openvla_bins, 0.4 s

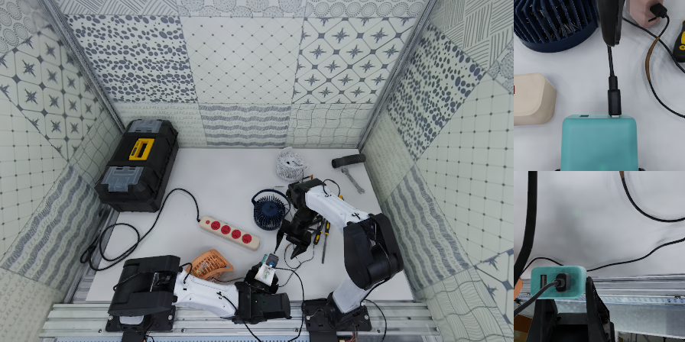R 92 263 772, -38 86 34, 89 44 -12, 50. L 28 330 796, 23 -26 94, 91 41 -11, 40. Camera 884, 0 -62 -78

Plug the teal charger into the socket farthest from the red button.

129 128 128 128 128 128 142 139 128 128 137 132 135 0
